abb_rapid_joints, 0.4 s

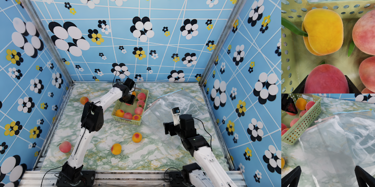R joints 14 47 31 -23 -2 0, 270 -232 157, 74 22 -64, 26 -96 -2, 91. L joints -29 144 130 -56 -3 -11, 503 43 49, 31 -11 -95, -30 -95 1, 57. Camera -118 -50 904, 63 1 -77, 1 -100 0
T_ROB_R: MoveAbsJ [13.7,46.8,30.7,-23.2,-1.8,-0.3], vmax, fine, tool0;
T_ROB_R: g_MoveTo 91.4;
T_ROB_L: MoveAbsJ [-28.7,144.4,130.4,-56.4,-3.2,-11.0], vmax, fine, tool0;
T_ROB_L: g_MoveTo 57.0;

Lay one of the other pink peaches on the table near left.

T_ROB_R: MoveAbsJ [24.6,82.0,58.1,-30.2,-14.3,-4.5], vmax, fine, tool0;
T_ROB_R: g_MoveTo 87.4;
T_ROB_L: MoveAbsJ [-23.9,122.0,114.0,-56.6,-2.4,-8.0], vmax, fine, tool0;
T_ROB_L: g_MoveTo 51.7;
